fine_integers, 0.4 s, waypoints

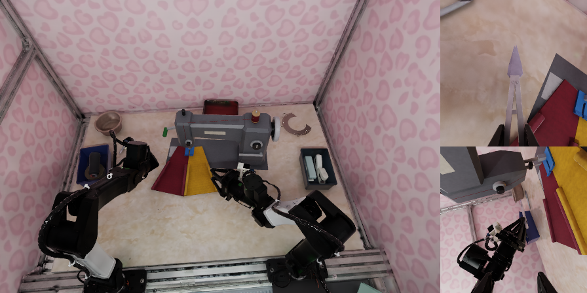R 309 -45 144, 65 74 -18, -27 1 -96, 41. L 425 210 84, 68 -4 -73, 32 -88 35, 18. Camera -137 -36 998, 55 -4 -83, -7 -100 0
30869,-4530,14395,-15706,7982,-3743,4051,42528,21001,8412,26586,6414,10344,1763

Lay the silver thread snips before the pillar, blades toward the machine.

30861,-4534,14383,-15708,7984,-3742,4156,36783,16220,12105,23209,7083,8338,0
